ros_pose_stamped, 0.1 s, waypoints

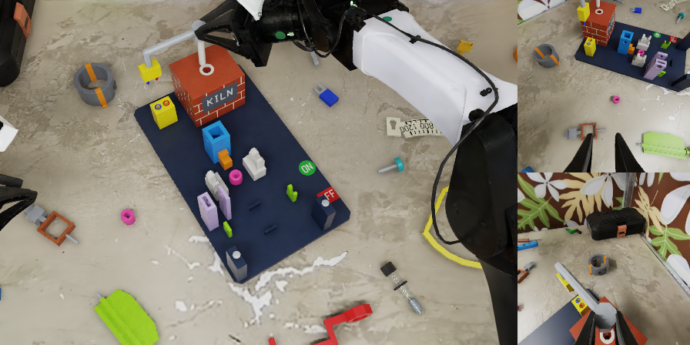R 508 64 176, 22 90 -38, 97 -25 -3, 20. L 262 267 185, 55 -48 -68, -65 -76 2, 21. Camera 11 17 709, 46 -3 -89, -3 -100 2
right_pose: {position: {x: 0.5084, y: 0.0637, z: 0.1760}, orientation: {x: -0.659, y: -0.504, z: -0.435, w: 0.351}}
right_gripper: {position: 0.0196}
left_pose: {position: {x: 0.2616, y: 0.2669, z: 0.1852}, orientation: {x: 0.861, y: -0.316, z: 0.370, w: 0.145}}
left_gripper: {position: 0.0212}

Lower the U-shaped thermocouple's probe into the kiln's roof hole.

right_pose: {position: {x: 0.5091, y: 0.0611, z: 0.1684}, orientation: {x: -0.660, y: -0.505, z: -0.437, w: 0.343}}
right_gripper: {position: 0.0000}
left_pose: {position: {x: 0.2621, y: 0.2661, z: 0.1847}, orientation: {x: 0.862, y: -0.312, z: 0.373, w: 0.142}}
left_gripper: {position: 0.0219}
